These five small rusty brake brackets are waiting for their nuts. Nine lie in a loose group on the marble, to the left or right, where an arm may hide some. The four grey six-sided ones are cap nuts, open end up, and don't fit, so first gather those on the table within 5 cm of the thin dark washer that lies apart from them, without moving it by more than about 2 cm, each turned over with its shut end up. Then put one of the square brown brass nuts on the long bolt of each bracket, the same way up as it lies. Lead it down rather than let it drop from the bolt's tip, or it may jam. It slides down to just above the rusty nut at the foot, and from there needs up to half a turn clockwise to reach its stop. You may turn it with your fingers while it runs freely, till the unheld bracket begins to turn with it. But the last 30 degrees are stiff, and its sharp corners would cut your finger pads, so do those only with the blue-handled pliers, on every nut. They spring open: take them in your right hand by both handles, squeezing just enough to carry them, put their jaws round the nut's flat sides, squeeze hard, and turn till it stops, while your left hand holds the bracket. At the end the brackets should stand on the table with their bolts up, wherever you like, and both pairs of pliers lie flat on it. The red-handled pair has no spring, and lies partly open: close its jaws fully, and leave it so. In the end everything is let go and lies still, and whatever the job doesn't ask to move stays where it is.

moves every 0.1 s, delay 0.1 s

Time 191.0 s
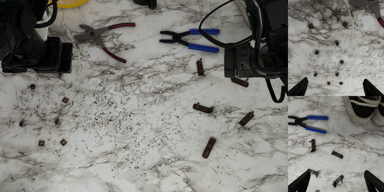C570 R558684337500595530600499502091 L448688335500600505600500498091

R488511457463503499500 L503498485493499500500
R496505464476503499500 L503497491495499500500
R498500475485502499500 L503497493496499500500
R499499482491501500500 L502498494497500500500
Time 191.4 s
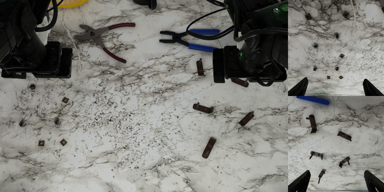C570 R556687330501600505600499501091 L449687333500600501600500499091

R499499487494501500500 L500500496
R498499491495501500500 L500501497
R498499492496501500500
R498499494496501500500
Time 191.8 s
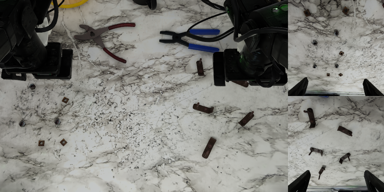C570 R555687328501600502600499500091 L449687332500600499600500499091

R499500496
R500501498
hold
hold
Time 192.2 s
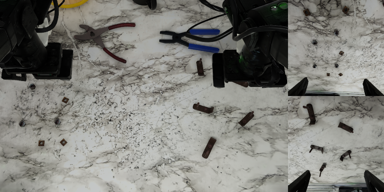C570 R555687327501600499600499500091 L449687332500600499600500499091

hold
hold
R491502498503497500460 L495500507502497500460
R482503496505495500460 L490501514503495500460
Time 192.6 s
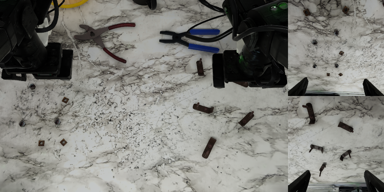C570 R555687327501600499600499500073 L449687332500600499600500499073

R459507490509489500465 L479501530507489501473
R443510485513485501486 L469501543510483502494
R430510483518482502493 L460500553513479503500
R425508486521481504500 L456500557515477504500
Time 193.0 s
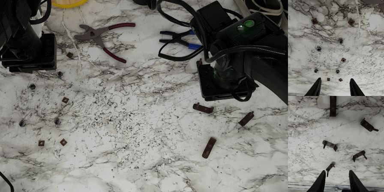C570 R537692319501600503598499519039 L443688341500600504599500512047

R423506490523483506500 L456499558515477504500
R422506493524483508500 L456499557515478505500
R421509494523484509500 L463499547513482504500
R420514494521484509500 L470499536511485504500
